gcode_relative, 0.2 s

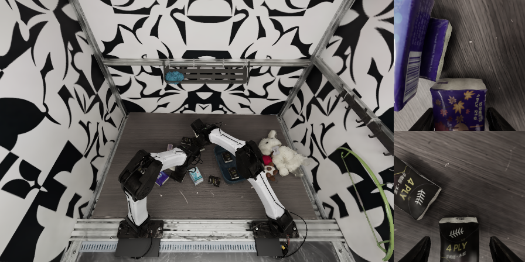R 463 36 34, 36 14 -92, 38 -93 1, 67. L 262 156 25, 9 24 -97, 93 -37 0, 56. Camera -124 64 897, 62 -1 -78, 0 -100 1

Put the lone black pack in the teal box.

T1 G91 G1 X-0.2 Y-0.1 Z-0.4 A0.0 B0.0 C0.0 S67.1
T2 G91 G1 X-0.3 Y0.9 Z-0.3 A0.0 B-0.1 C0.4 S45.4
